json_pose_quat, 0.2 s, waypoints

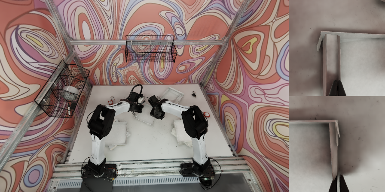R 377 -71 21, 23 3 -97, -44 -89 -14, 4. L 439 58 37, 40 -36 -84, -43 -89 17, 3. Camera -118 37 871, 64 -1 -77, -1 -100 1
{"right": {"position": [0.377, -0.071, 0.021], "rotation": [0.044, -0.965, 0.233, -0.111], "gripper": 0.004}, "left": {"position": [0.439, 0.058, 0.037], "rotation": [0.140, 0.940, -0.194, 0.242], "gripper": 0.003}}

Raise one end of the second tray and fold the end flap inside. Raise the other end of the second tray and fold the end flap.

{"right": {"position": [0.375, -0.071, 0.022], "rotation": [0.045, -0.966, 0.229, -0.109], "gripper": 0.000}, "left": {"position": [0.437, 0.062, 0.037], "rotation": [0.130, 0.942, -0.188, 0.244], "gripper": 0.000}}
